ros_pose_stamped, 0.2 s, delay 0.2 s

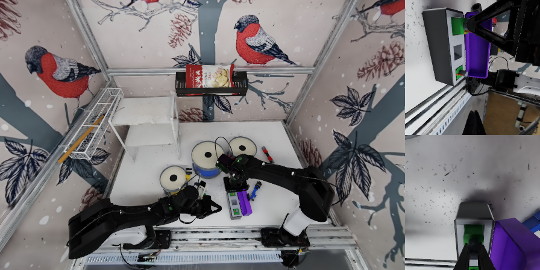R 194 -93 86, 0 -1 -100, 10 -100 1, 11. L 99 -12 123, 6 -90 -44, 4 -43 90, 0. Camera -124 59 879, 65 -1 -76, -1 -100 0
right_pose: {position: {x: 0.1936, y: -0.0927, z: 0.0859}, orientation: {x: 0.999, y: 0.048, z: -0.001, w: 0.007}}
right_gripper: {position: 0.0114}
left_pose: {position: {x: 0.0990, y: -0.0119, z: 0.1227}, orientation: {x: 0.847, y: 0.034, z: 0.017, w: 0.531}}
left_gripper: {position: 0.0000}

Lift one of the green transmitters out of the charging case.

right_pose: {position: {x: 0.1919, y: -0.0954, z: 0.1129}, orientation: {x: 0.999, y: 0.048, z: 0.000, w: 0.006}}
right_gripper: {position: 0.0000}
left_pose: {position: {x: 0.0991, y: -0.0120, z: 0.1229}, orientation: {x: 0.846, y: 0.034, z: 0.017, w: 0.532}}
